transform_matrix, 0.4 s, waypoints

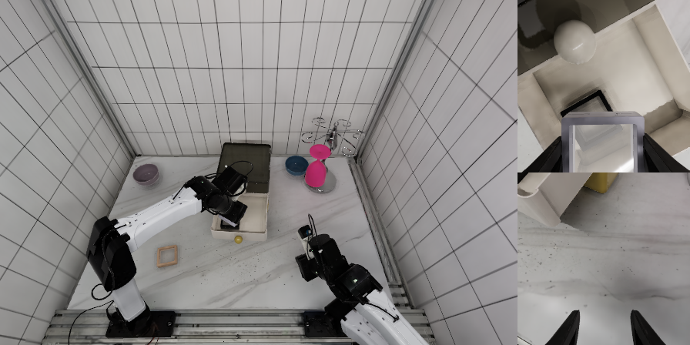R 173 -212 129, 57 26 -78, 42 -91 0, 50. L 319 28 171, 34 -18 -92, -52 -85 -2, 69. Camera -127 -62 902, 65 0 -76, 0 -100 0
right matrix: 0.706 0.421 0.569 0.173 0.330 -0.907 0.261 -0.212 0.626 0.004 -0.780 0.129; gripper: 0.050
left matrix: 0.783 -0.518 0.343 0.319 -0.485 -0.855 -0.185 0.028 0.389 -0.021 -0.921 0.171; gripper: 0.069

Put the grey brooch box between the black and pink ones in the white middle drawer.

right matrix: 0.709 0.436 0.554 0.171 0.342 -0.900 0.270 -0.211 0.616 -0.002 -0.787 0.126
left matrix: 0.520 -0.817 0.250 0.321 -0.744 -0.577 -0.337 0.029 0.420 -0.010 -0.908 0.178; gripper: 0.058
